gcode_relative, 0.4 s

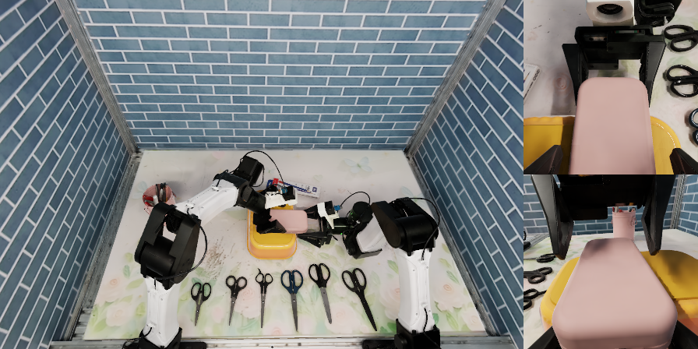R 354 -70 66, 5 100 -2, 100 -5 -2, 74. L 354 -3 115, -4 -74 -67, -100 5 1, 87. Camera -118 78 887, 64 -2 -77, -1 -100 2

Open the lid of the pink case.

T1 G91 G1 X0.0 Y0.0 Z0.0 A0.0 B0.0 C0.0 S69.9
T2 G91 G1 X-1.7 Y-0.2 Z-10.2 A0.0 B0.0 C0.0 S87.9
